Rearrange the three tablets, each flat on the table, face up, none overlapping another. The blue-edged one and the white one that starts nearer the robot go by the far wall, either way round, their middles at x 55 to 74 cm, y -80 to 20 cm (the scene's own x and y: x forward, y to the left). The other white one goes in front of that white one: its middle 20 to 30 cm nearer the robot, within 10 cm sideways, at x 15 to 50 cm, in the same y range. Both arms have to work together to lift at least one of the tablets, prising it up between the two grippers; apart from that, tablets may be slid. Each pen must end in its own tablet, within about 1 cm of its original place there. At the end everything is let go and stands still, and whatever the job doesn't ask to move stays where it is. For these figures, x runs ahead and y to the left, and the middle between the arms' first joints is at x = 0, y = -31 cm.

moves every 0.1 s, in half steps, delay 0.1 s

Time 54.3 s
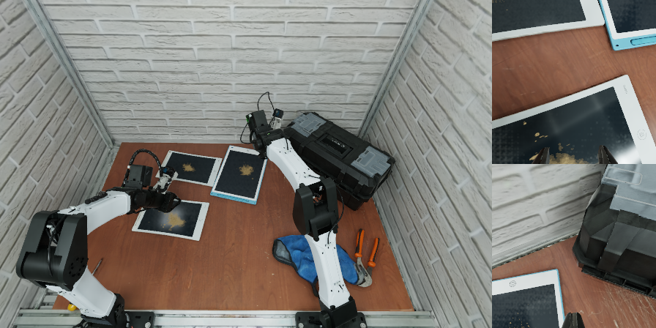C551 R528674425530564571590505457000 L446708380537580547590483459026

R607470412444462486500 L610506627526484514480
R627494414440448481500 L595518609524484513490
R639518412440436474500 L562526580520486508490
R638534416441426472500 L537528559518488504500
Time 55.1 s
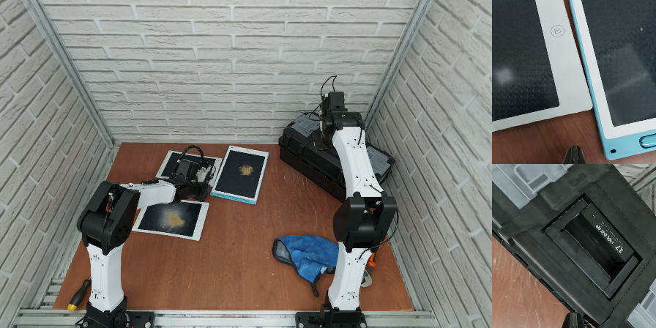C551 R575665403524583551596471501000 L463721397526579555592496462000

R629532432465418459500 L509506507509496497500
R630528436471420459500 L508508506508496497500
R629526438478422461500 L510508505508498497500
R628520449486424460500 L510508505507498495500
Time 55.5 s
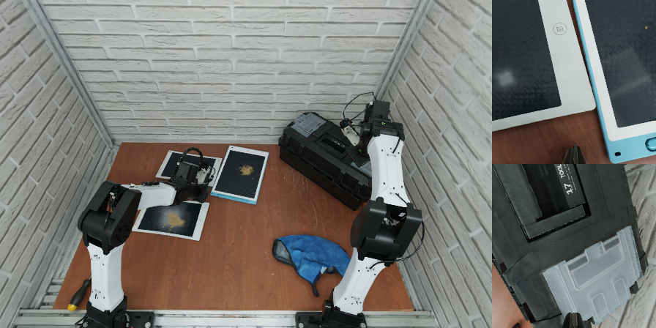C551 R605667388529585544579453540000 L462723397526578557593497463000

R608518464493430467500 L510508505507498495500
R588516478496436472500 L510506505505498496500
R551516495500448481500 L510504505506498498500
R527518503500458489500 L510504505506496498500
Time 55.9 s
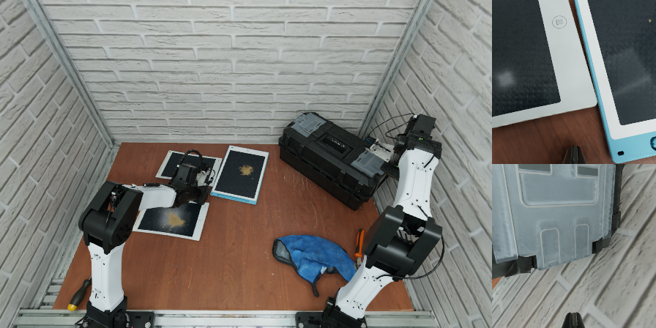C551 R625667381532581549557442559000 L462724397526578558593497463000

R503518509501470497500 L510504505506496498500
R491516511501480504500 L510502503
R486518509501486508500 L510504503
R485520505500490511500 L510504503
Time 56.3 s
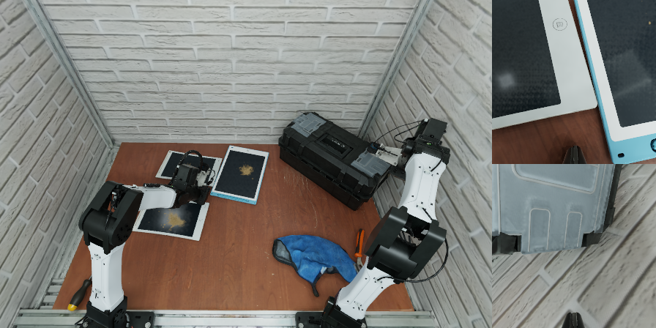C551 R627666381532579552548439563000 L462724397526577559593497463000

R486522503500492511500 L510502503
R486522503500494511500 L507502502
R488520502499496509500 L504502501
R492514501498498507500
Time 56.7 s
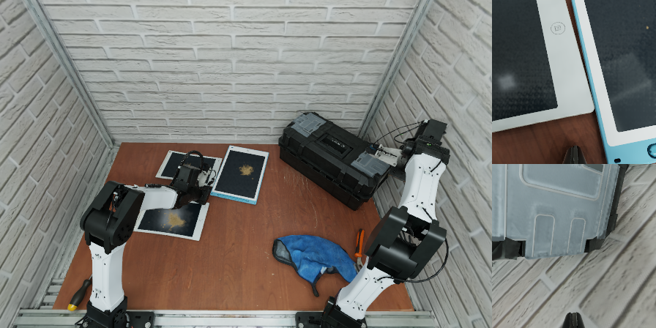C551 R626668382528580553547440565000 L463724397526576560593497464000

R496510501
R498508501
R500508500
R502508499 L499504498
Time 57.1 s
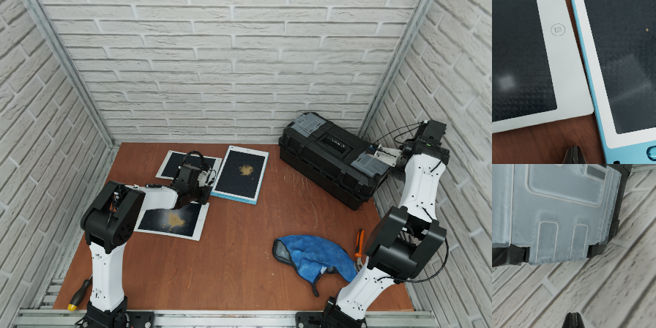C551 R625668382527580554547440565000 L464724398526576560593497464000

R501508497
R501508497
R502508499
R502508499
R502506499
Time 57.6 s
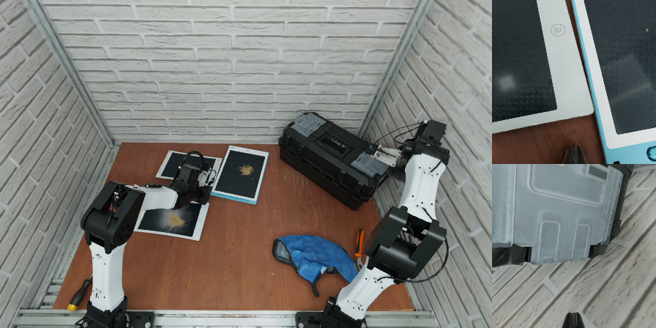C551 R625668382527580553548441565000 L464724398526576560593497464000

R503506501
R503506501
R503504501
hold
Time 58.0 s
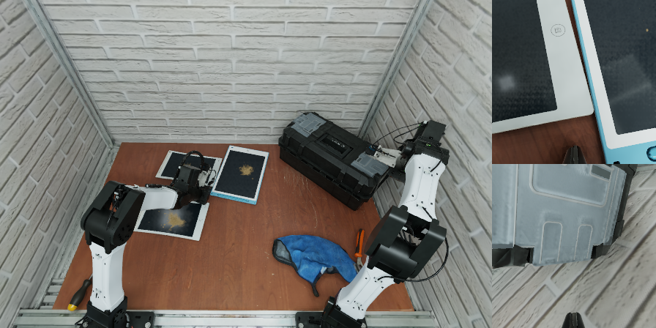C551 R625669382526581553548442565000 L464724398526575560593497464000

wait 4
R503504501 L499500498
R504510501 L499496498
R508532499 L501496497
R511550500 L505494496
R513566500 L515494495
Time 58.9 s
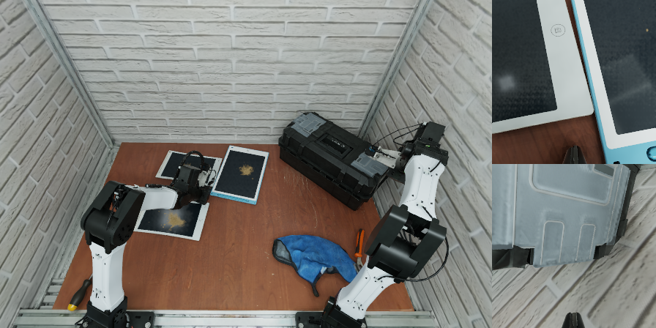C551 R626672381526581552549443566000 L464724398526575560593497464000

R514564504 L523494494
R514550510507496495500 L527494493
R513538512509496495500 L532494493
R510516522509496495500 L530494494
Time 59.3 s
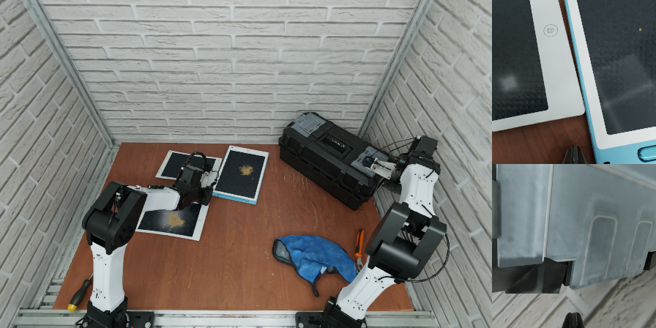C551 R627683380526583549551445566000 L466724397524575561593499464000

R507508525507494495500 L528494496
R502502531506494498500 L525492498
R499500534506494498500 L523492498
R497492541506494498500 L518492498
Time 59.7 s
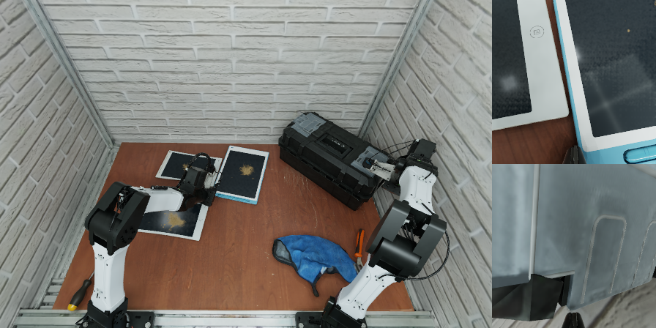C551 R629687382526582550551444566000 L469724396524576561594499465000

R498486543508496497500 L516492499
R495484546508496497500 L511490500
R490490544506496498500 L507488502
R487492543 L499486503
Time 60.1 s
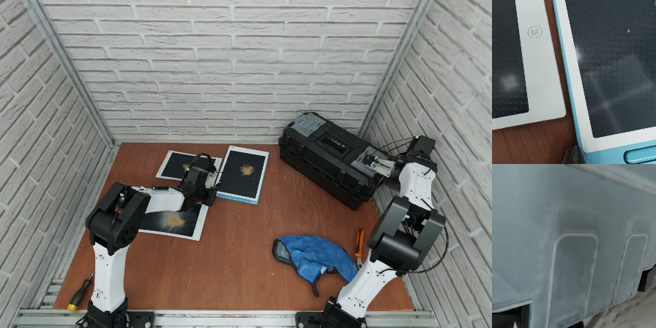C551 R630686387527581552550442565000 L469724396523576561594499465000

R487492541 L491482505
R486492539 L491482505497504497500
R486494539 L496482501496504495500
R478496541 L496482501
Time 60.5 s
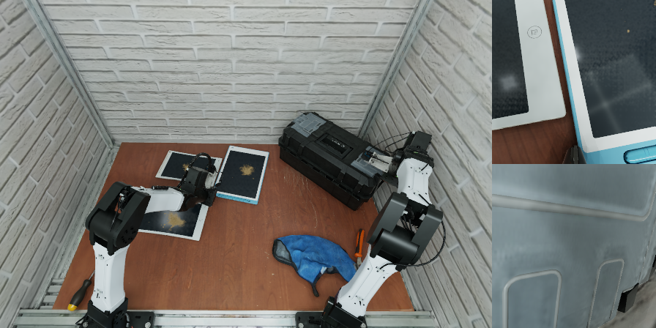C551 R631686390528581552550442564000 L469724396524576561594499465000

R472496548503494501500 L496482501
R465498550503492503500 L496482501
R458498557503490503500 L496482501
R453500559506488504500 L496482501
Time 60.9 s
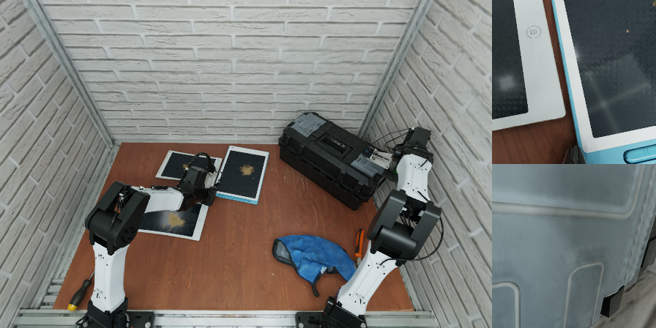C551 R633685392532581549551442564000 L469724396525576560593498464000

R448502563506486506500 L496482501
R444504560509484507500 L496482501
R443504560510484509500 L497482503
R439506555510482511500 L497482503
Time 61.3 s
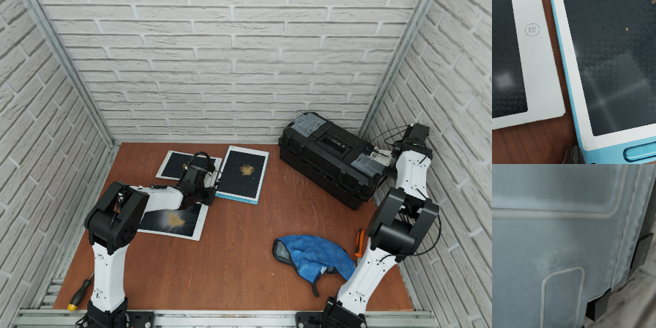C551 R634684394535581546551442563000 L468724395526577558593496463000

R439506555510482511500 L498484507
R436506554510480511500 L501482508506500500500
R437506556510480511500 L502484512508500499500
R437506556510480511500 L504484511508500497500
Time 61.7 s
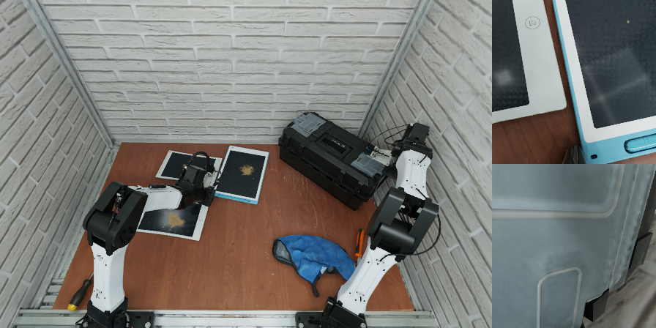C551 R635684394535582546551442563000 L468724395525578557593497463000

R436506554510480511500 L504484511508498497500
R437506556512480511500 L504484511508498497500
R437506556512480511500 L504484511508498497500
R437506556512480511500 L504486511508498497500
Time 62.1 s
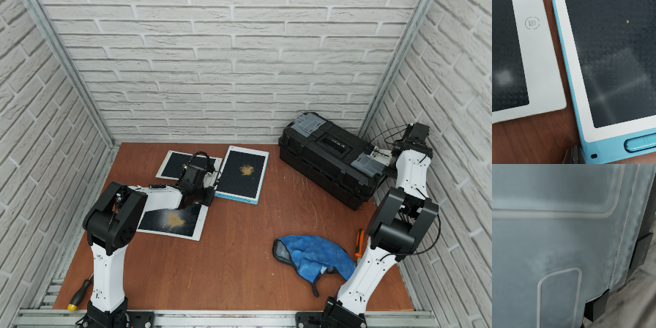C551 R635684394535582546552442563000 L468724395526578557593497463000

R437506556512480511500 L503488509506500498500
R437506556512480511500 L502494506
R437506556512480511500
R436506554512480511500
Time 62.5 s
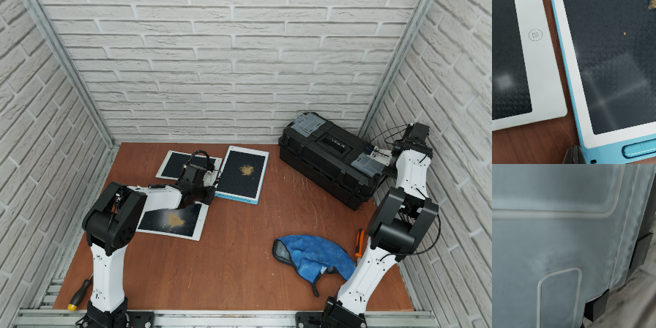C551 R635684394535582546552442563000 L468722396526576559593497463000

R437506556512480511500
R436506554512480511500
R437506556512480511500
R435506556512480511500
R433506557512478511500
R425506560513476512500
R420508562513474514500
R410508565515470518500
R401508568515466520500
R391508572516462522500
R382510575517458526500
R373510578518454528500
R363510581519452529500
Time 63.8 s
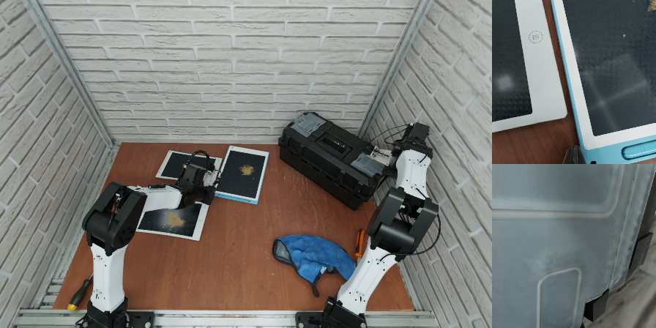C551 R634684394534582547551442564000 L468722396526576559593497463000

R361512580517452532500
R359512576517452532500
R369514569515456531500
R381514560514460527500
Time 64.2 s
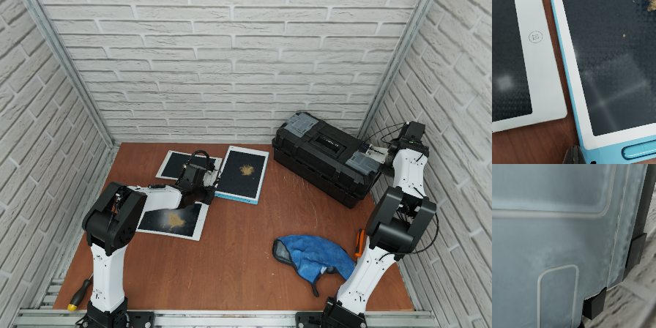C551 R629684398528581551549442565000 L468722396526576559593497463000

R397514551510464524500
R408514545509468520500
R413516541507470521500
R413516541507470519500
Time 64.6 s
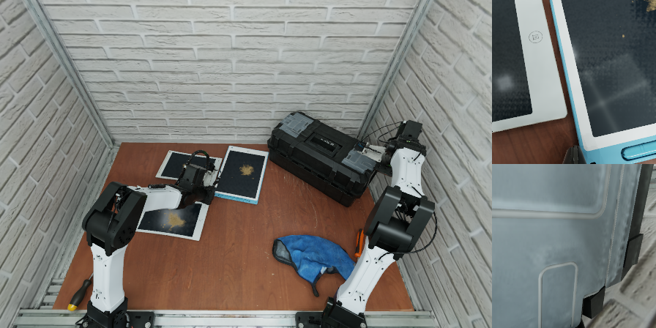C551 R626684400524581554548442566000 L468722396526576559593497463000

R413516541507470519500
R413516541507470519500
R413516541507470519500
R413516541507470519500
R421514536506472517500 L500480500
R429512533505476515500 L500458500
R452510519503484509500 L499410498500500500514
R477506506502492506500 L501364502502498499506
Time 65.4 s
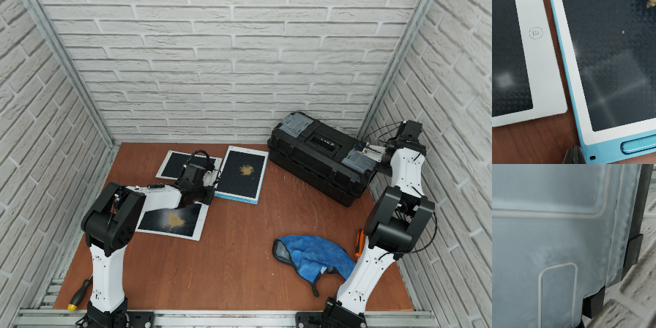C551 R626684400524581554548442566000 L468719395526577558593497463002

R494504496500498500500 L492372482504498499510
R512502487499504496500 L481406458500498500505
R512486487 L462472414492500503530
R509468490 L447520385487500505524
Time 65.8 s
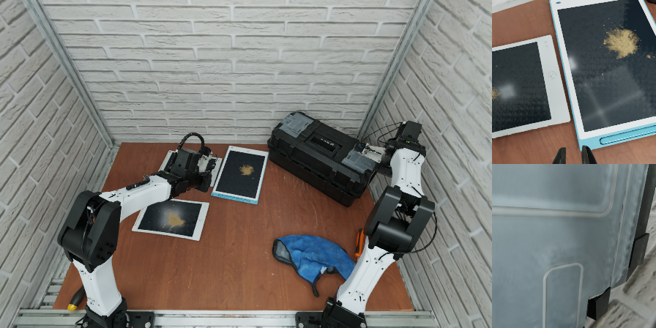C551 R626685399524581553549443566000 L467697394528572564593497463018

R507436491 L440540364487500505539
R503406497 L440526369492498503526
R478416497 L447506383498498501536
R451452492 L451498396501498497522
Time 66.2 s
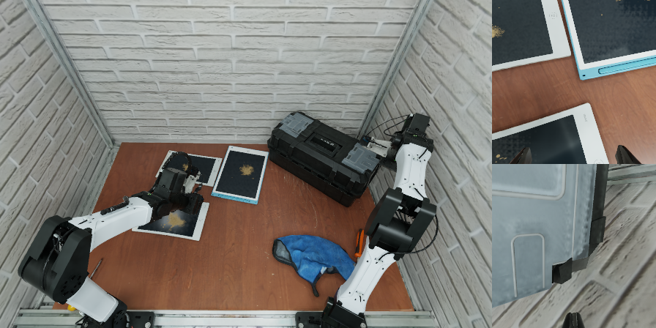C551 R628671400528578557548438562000 L456701370526576559593497463072

R399498482491500503500 L464502419501498497521
R354500483492500503500 L471514436498498501509
R314486484 L483518464494500502506
R308460489507502495500 L491520480492498503500
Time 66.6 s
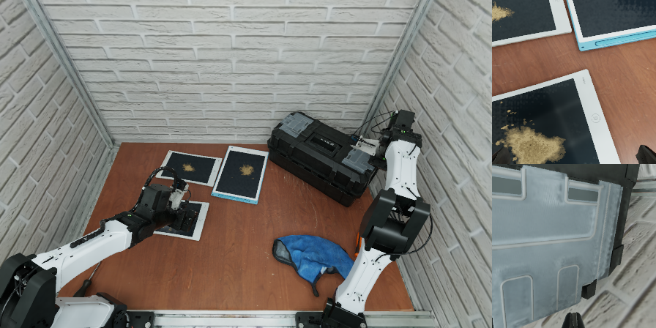C551 R614676398525583550549445568000 L452698360527574562593497463092

R312454489511506496500 L496518489494498502500
R318462489511508496500 L497518491
R340476486509512497500 L497516492
R360486481506512498500 L497516492
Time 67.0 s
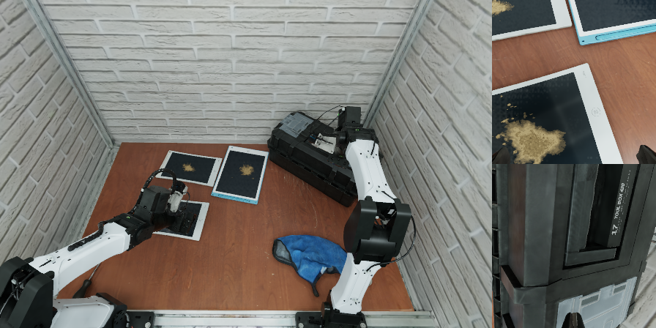C551 R576672398523582553545443569000 L451700359527575561593497463092

R408506479504514499500 L498512494
R445522481504514499500 L499508496
R478554484503512497500 L500504500
R497570492508508497500
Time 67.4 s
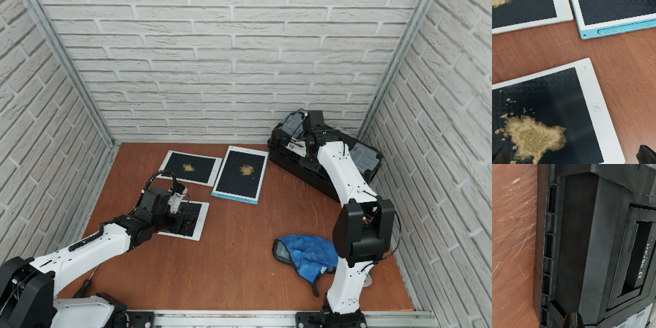C551 R562677396525583551546444569000 L451701358526576560593497463092

R503560501510504499500
R500536511517502500500
R503496522522500501500
R510480522519500500500
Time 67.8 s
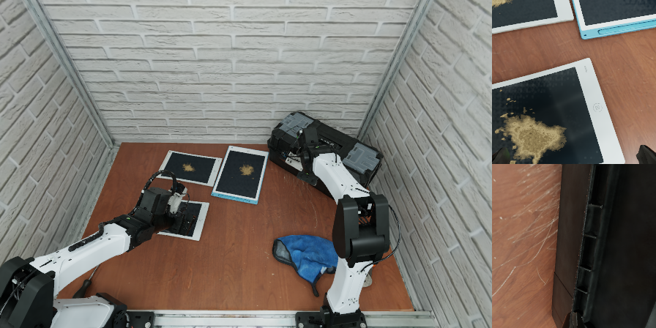C551 R563692393527584547548446570000 L450701358526576560593497464092

R517470519516500499500
R525470517513500500500
R530474513510498499500
R528476514508496499500
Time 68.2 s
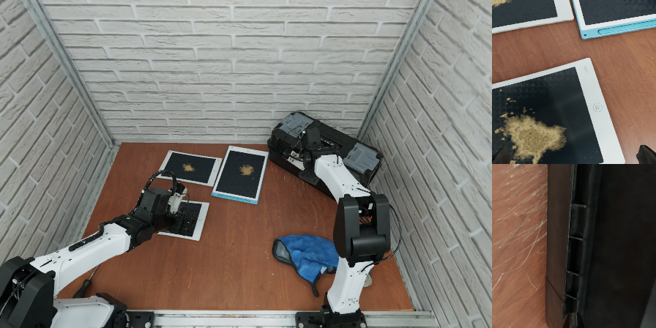C551 R567692396528582549549443566000 L450701358526576560593497464092

R524476515508494499500
R522478516508494499500
R523476517508494499500
R523478517509494501500
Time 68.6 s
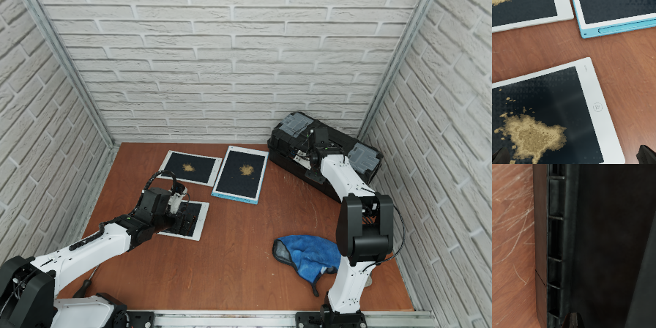C551 R572691396529582549549443566000 L450701358526576560593497464092

R522478520507494502500
R518478521507492502500
R512480521506492500500
R509482520508494497500
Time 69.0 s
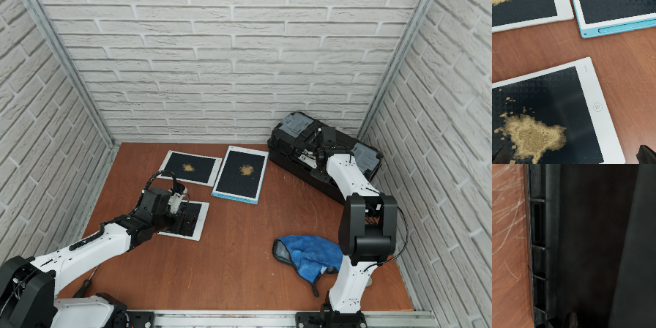C551 R575691397527583549549444567000 L450701358526576560593497464092

R509482520508496497500
R509482520509498497500
R509482520509498497500
R509482520509498497500
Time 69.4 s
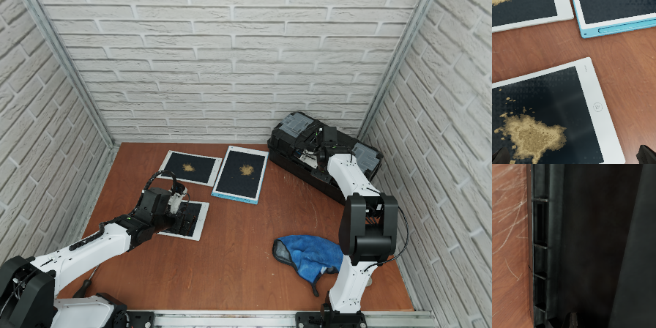C551 R575691397526583549549445567000 L450701358526576560593497464092

R509482520509498497500
R507482521509500497500
R507482521510500499500
R507484519510500499500
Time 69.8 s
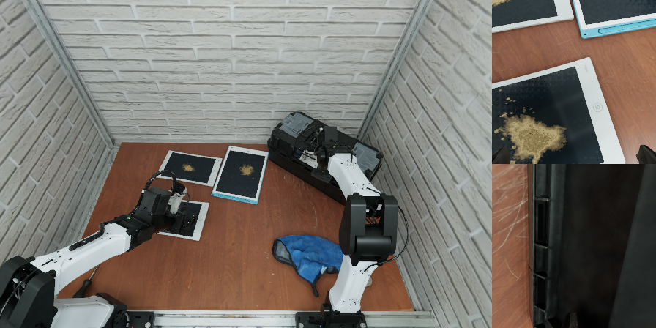C551 R576691397526583549548445568000 L450701358526576560593497464092

R506484517510500499500
R501488515508500499500
R500490513508500499500
R499490509
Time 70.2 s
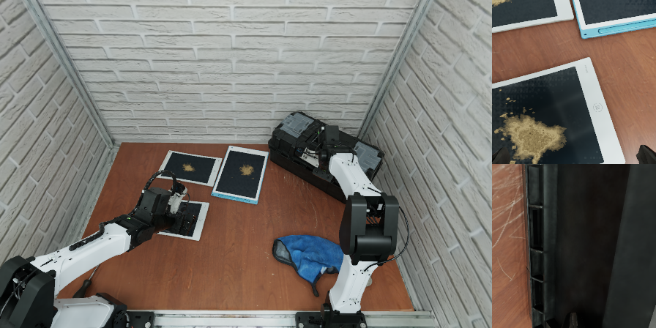C551 R577690398526582551548443567000 L450701358526576560593497464092

R498492507
R497496503
hold
hold
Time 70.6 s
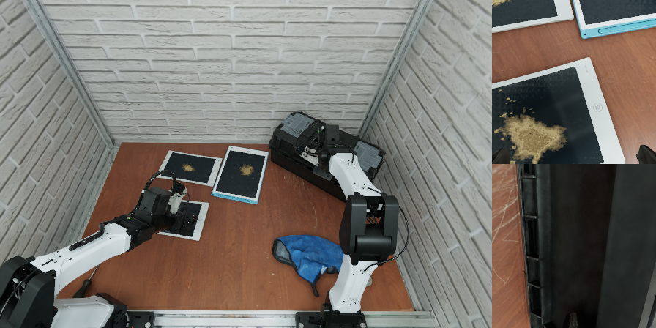C551 R577689400527580553547441565000 L450701358526576560593497464092

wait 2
R493500492
R489500487
R478500472498500501514
R466500457498500501506
R461500435498502501510
R455498418496502501505
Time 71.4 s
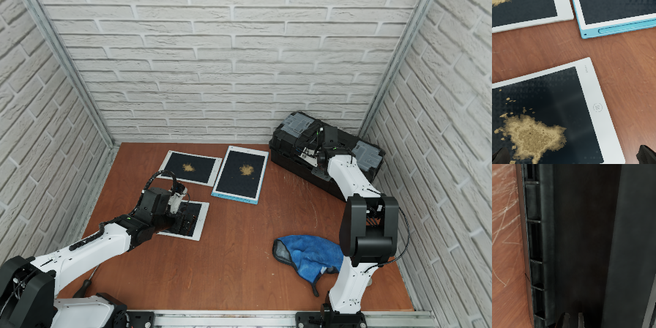C551 R576689399527578556547439563007 L450701358526576560593497464092

R454508393488500502531
R457516382484500501526
R458524368482502502540
R457528363480502503529
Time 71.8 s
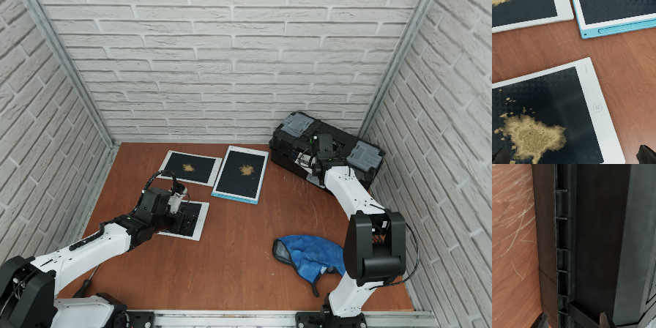C551 R569685388528575560547435560049 L450701358526576560593497464092

R460528368480502503537
R467530374479502501522
R479536391475502500518
R488542405472502499508
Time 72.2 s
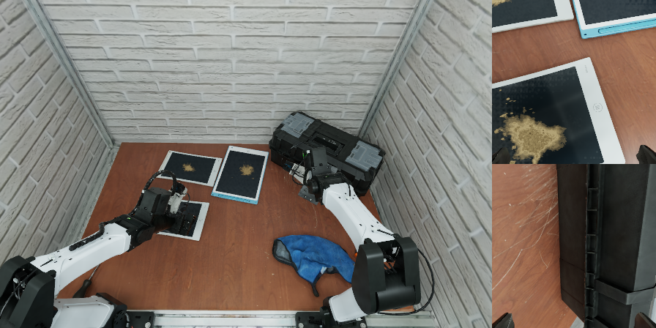C551 R563683378526573563548434558087 L450701358526576560593497464092

R496542423472502497500
R500544432472502497500
R501544436472500497500
R502542438473500497500
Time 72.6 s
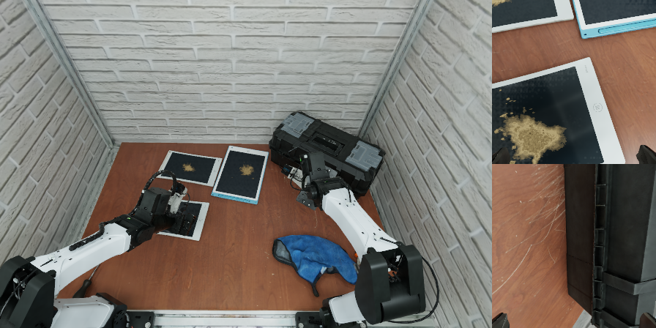C551 R562683375527574562549434557092 L450701358526576560593497464092

R500542439473498497500
R500540439473498497500
R501534447476498498500
R504528456478500499500
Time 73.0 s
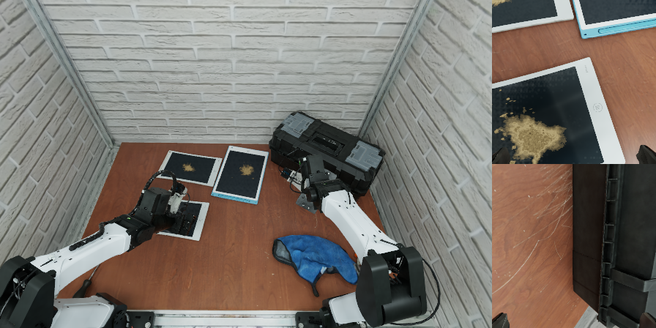C551 R562685372527575560548436559092 L450701358526576560593497464092

R503524465480500498500
R502520474485500499500
R500514483489498500500
R499508492494498500500
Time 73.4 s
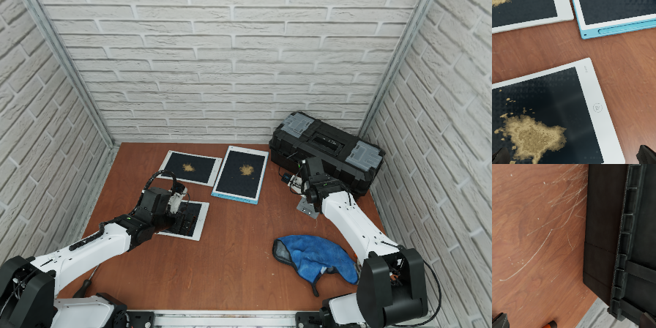C551 R562688367528579554548440564092 L451701358526576560593497464092

R499504496
hold
hold
hold
